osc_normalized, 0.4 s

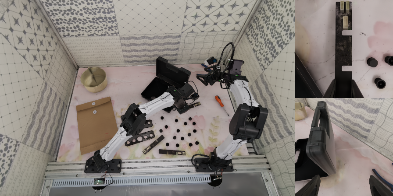R 473 -276 215, 62 62 -48, 71 -70 1, 78. L 322 -169 60, 14 -36 -92, -92 -38 1, 24. Camera -139 38 977, 51 2 -86, -1 -100 -2

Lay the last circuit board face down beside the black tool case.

[0.002, 0.001, 0.003, 0.003, -0.008, 0.002, -0.68, 0.001, -0.001, -0.002, 0.003, -0.002, 0.001, 0.72]
